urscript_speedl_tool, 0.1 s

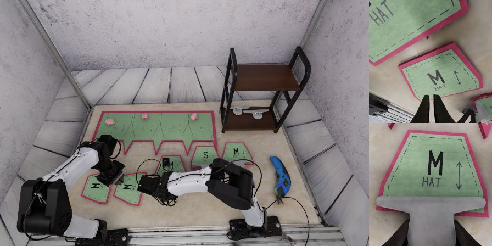R -93 868 342, -1 84 55, 100 -2 6, 49. L -307 826 326, 16 98 -10, 52 0 85, 4. Camera 892, -2 79 62, 100 3 0

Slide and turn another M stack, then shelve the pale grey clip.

speedl(in_tool([-0.080, 0.040, -0.050, 0.36, 0.01, -0.50]), a=5) # right
rq_move(153) # right
speedl(in_tool([0.000, 0.000, 0.000, 0.00, 0.00, 0.00]), a=5) # left
rq_move(245) # left
